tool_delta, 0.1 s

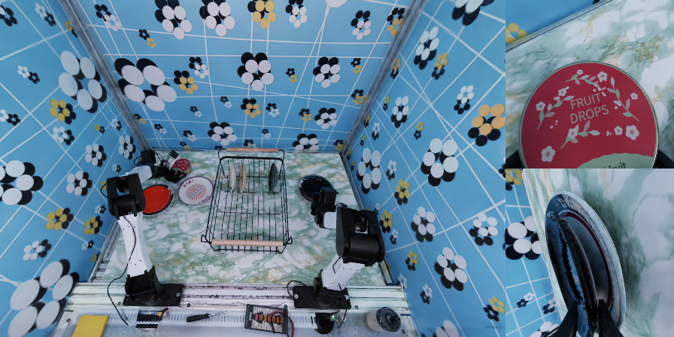R 310 856 519, 11 63 77, -11 78 -62, 18. L -398 887 707, 46 68 58, 79 -1 -61, 93. Camera 901, 1 77 63, 100 -1 0

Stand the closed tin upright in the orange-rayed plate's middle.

R503507459499502500504 L500498503501498499460
